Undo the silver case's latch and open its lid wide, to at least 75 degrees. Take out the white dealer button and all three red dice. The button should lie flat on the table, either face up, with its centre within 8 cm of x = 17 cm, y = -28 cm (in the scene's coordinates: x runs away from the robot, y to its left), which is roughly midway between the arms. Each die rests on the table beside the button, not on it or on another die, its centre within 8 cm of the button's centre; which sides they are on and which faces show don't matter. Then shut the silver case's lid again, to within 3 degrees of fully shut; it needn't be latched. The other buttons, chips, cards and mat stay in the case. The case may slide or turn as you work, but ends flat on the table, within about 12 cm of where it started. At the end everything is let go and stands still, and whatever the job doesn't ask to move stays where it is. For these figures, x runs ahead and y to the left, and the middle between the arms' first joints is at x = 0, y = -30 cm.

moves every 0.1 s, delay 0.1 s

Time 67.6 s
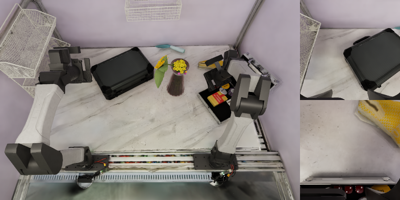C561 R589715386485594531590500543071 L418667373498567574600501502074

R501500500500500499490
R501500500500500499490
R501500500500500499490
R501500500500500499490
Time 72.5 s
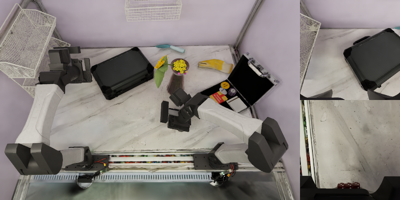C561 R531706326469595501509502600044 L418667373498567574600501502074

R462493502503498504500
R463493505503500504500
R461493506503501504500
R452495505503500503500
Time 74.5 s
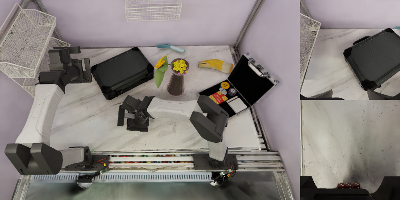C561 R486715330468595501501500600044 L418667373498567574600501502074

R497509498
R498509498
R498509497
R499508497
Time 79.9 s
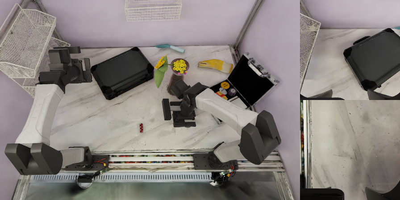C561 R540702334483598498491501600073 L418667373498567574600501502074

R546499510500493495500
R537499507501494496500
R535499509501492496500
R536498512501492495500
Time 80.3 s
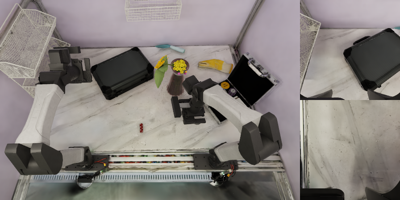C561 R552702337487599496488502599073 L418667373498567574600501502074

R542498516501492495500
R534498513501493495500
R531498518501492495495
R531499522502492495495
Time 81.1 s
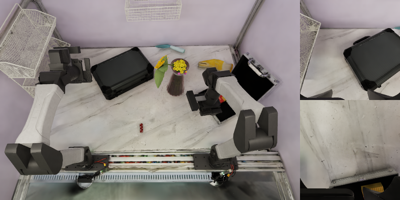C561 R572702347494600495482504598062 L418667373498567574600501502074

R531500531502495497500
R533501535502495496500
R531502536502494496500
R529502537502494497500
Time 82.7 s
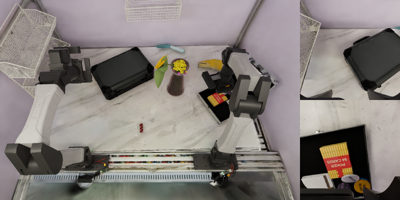C561 R597705380500600496473504596062 L418667373498567574600501502074

R510501505
R510501505
R508501503
R506501500
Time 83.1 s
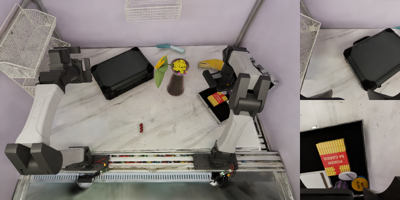C561 R598705382500600496473504596062 L418667373498567574600501502074

R505501498
R505501498
R505501498
R505501498
R504501499
R503501499
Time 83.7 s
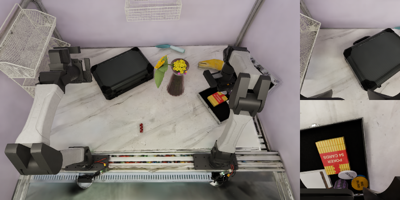C561 R599705382501600496473504596062 L418667373498567574600501502074

hold
hold
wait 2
R499506500498499498500
R498512500496497497500
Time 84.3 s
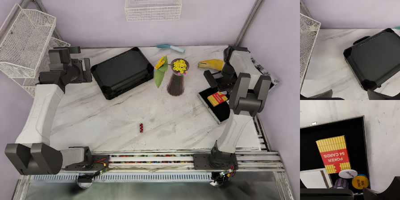C561 R600705382501600496472505596062 L418667373498567574600501502074

R498516499496497498500
R498517499498498499500
R496511500
R496510501
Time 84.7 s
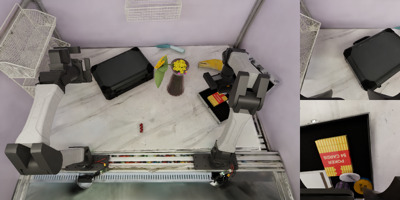C561 R600709381503600491472509595062 L418667373498567574600501502074

R496509502
R496508502
R496508502
R495507502
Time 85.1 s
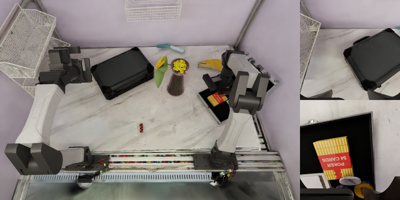C561 R600711381503600492472509595062 L418667373498567574600501502074

R495508501
R495509500
R495508500
R494507501
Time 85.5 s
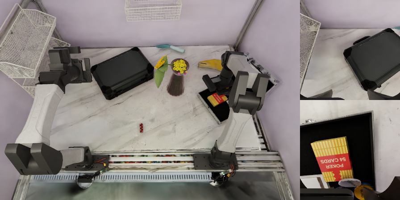C561 R600713381503600492472508596062 L418667373498567574600501502074

R494506501
R495505501
R495504501
R495504500
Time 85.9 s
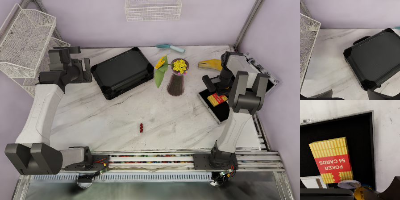C561 R600714381503600493472508596062 L418667373498567574600501502074

R495503500
R495503500
R495503500
R497502500
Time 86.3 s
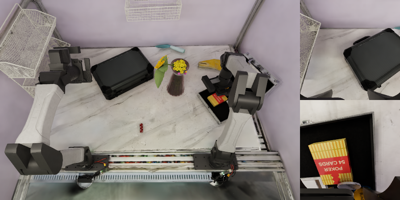C561 R600714381503600492471508595062 L418667373498567574600501502074

hold
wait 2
R498500499
R496500499
R496500499
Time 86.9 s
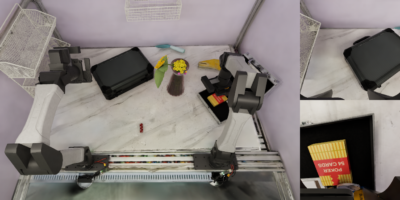C561 R599714381504600492470508595062 L418667373498567574600501502074

R495501498
R496501498
R496502498
R496501498
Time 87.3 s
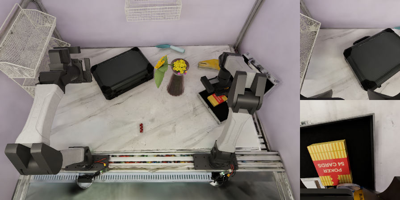C561 R599714381506600492470509595062 L418667373498567574600501502074

R496501498
R496501498
R496501498
R496501498
R496501498
R496501498
R496501498
R496499498
R496496498
R496496498
R496496498
R496496498
R496496498
R496496498
R496496498
R496496498
R496496498
R496496498
R496496498
R496496498
R496496498
R496496498
R496496498
R496496498
R496496498
R496496498
R496496498
R496496498
R496496498
R496496498
R496496498
R496496498
R496496498
R496496498
R496496498
R496496498
R496493498
R496489498
R496489499
R496488499
R496489500
R496489500
R496489500
R496489500
R498489501
R500490503
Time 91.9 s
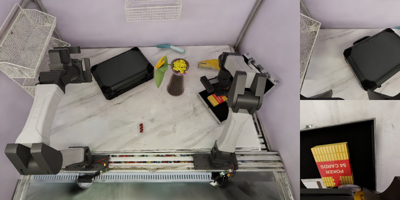C561 R598714380504599490470510595062 L418667373498567574600501502074

R501491504
R502493503
R502495503
R502497502
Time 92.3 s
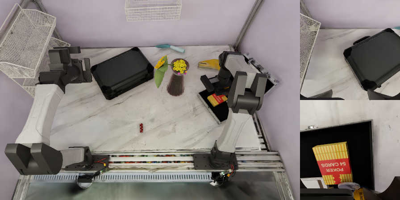C561 R598713380503600491470510595062 L418667373498567574600501502074

R501499502
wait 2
R501503500
R501505500
R501507500
R501509500
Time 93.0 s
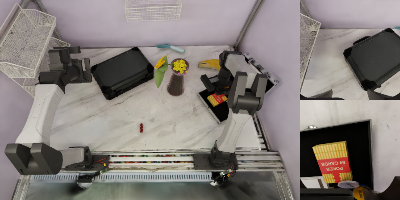C561 R598712381503600492470508595062 L418667373498567574600501502074

R501511499
R500512498
R500512496
R500512495497500500500
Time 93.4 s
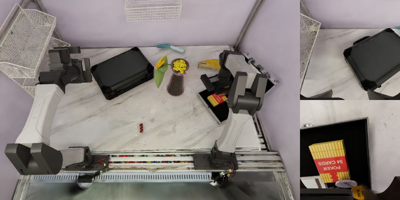C561 R598712382504600494470506595062 L418667373498567574600501502074

R500512495496500500500
R500511494496500500500
R500511495496500500500
R500511495496500500500
R500511495497500500500
R500511495497500500500
R500510495497500500500
R500507498
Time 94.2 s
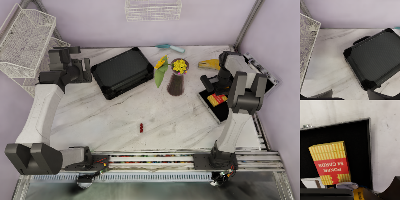C561 R598713381504600493471508595062 L418667373498567574600501502074

R501503500
hold
hold
R500500500500500500495
R500500500500500500495
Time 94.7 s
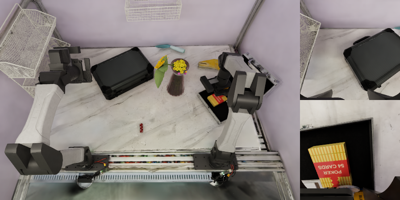C561 R598715381504600492471509595062 L418667373498567574600501502074

R500500500500500500490
R500500500500500500490
R500500500500500500490
R500500500500500500490
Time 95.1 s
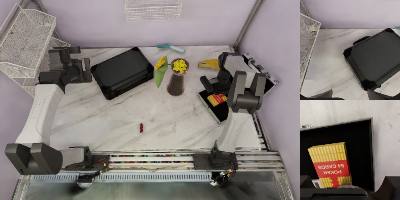C561 R598715381504600492471509595046 L418667373498567574600501502074

R500500500500500500495
R500500500500500500495
R500496500500500500495
R500493500500500500505
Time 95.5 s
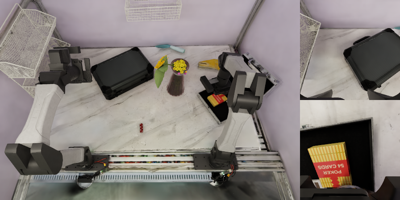C561 R598715381504600492471509595046 L418667373498567574600501502074

R500484500
R500475500
R500466499
R500462497
R499466492
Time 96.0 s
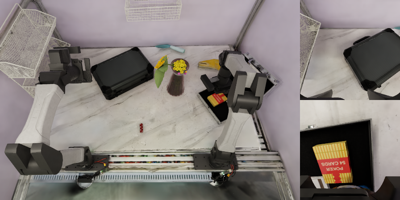C561 R598712381503599490471510595046 L418667373498567574600501502074

R499469489
R499471491504500500500
R499476491503500500500
R499481489
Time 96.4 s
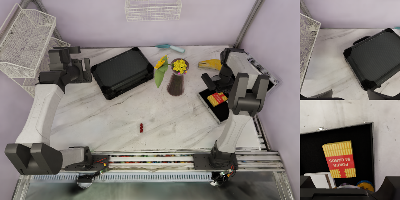C561 R598706379503599490471510595046 L418667373498567574600501502074

R499483489
R499483489
R500483492503500500500
R500484495504500500500
